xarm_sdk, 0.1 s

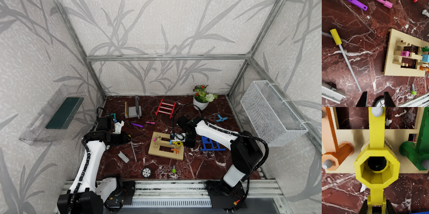R 234 -114 77, 0 1 -100, 98 -18 0, 18. L 229 250 168, 37 -43 -83, 0 -89 46, 19. Camera -119 46 888, 64 1 -77, 0 -100 -1
right.set_servo_cartesian([234.3, -114.4, 77.3, -179.9, -0.4, 79.4])
right.set_gripper_position(166)
left.set_servo_cartesian([228.7, 250.3, 168.3, 150.9, -19.1, 10.4])
left.set_gripper_position(173)

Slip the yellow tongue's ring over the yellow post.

right.set_servo_cartesian([234.4, -115.3, 66.3, -179.4, 0.1, 79.0])
right.set_gripper_position(34)
left.set_servo_cartesian([228.6, 250.4, 168.3, 150.8, -19.1, 10.4])
left.set_gripper_position(180)
